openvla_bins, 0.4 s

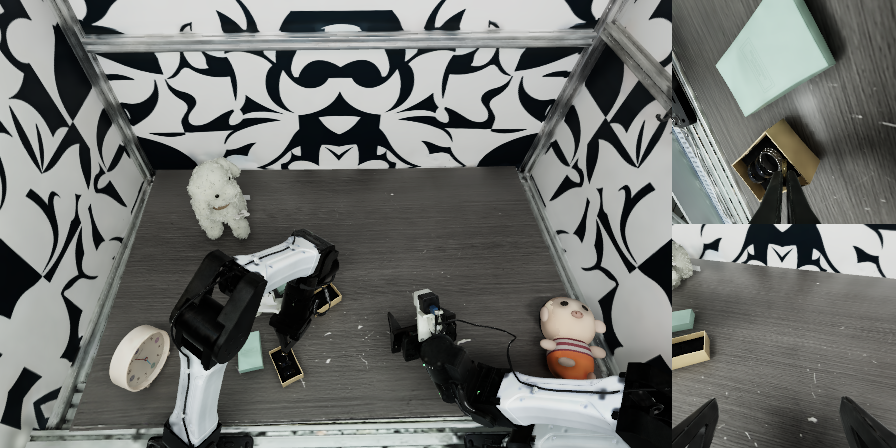R 160 188 837, -24 -51 83, 97 -20 16, 90. L -106 259 850, -24 88 41, 33 -32 89, 2. Camera 876, 1 -60 -80

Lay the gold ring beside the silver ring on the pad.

128 128 128 128 128 128 255 129 128 128 128 129 127 48
